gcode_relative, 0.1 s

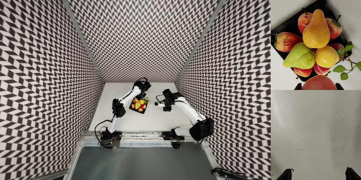R 230 -233 157, 9 1 -100, 99 -11 9, 63. L 331 18 186, 21 3 -98, 59 -80 10, 40. Camera -118 59 882, 63 1 -78, 0 -100 -1

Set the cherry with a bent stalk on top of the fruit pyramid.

T1 G91 G1 X0.0 Y0.0 Z0.0 A0.0 B0.0 C0.0 S61.8
T2 G91 G1 X-0.2 Y0.3 Z-0.3 A0.0 B0.0 C0.0 S36.6
